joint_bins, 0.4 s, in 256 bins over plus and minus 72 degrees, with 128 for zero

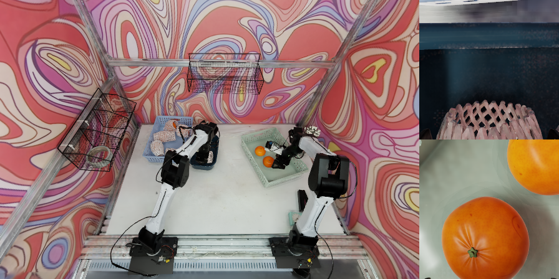R joints -9 116 87 -56 -18 -67, 407 -311 56, 15 29 -95, 86 -51 -3, 82. L joints -28 144 132 -77 -10 -109, 448 108 43, 9 14 -99, 99 -13 7, 83. Camera -116 64 882, 64 0 -77, 0 -100 0

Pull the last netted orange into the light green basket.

128 128 128 128 128 128 230 128 128 128 128 128 128 231
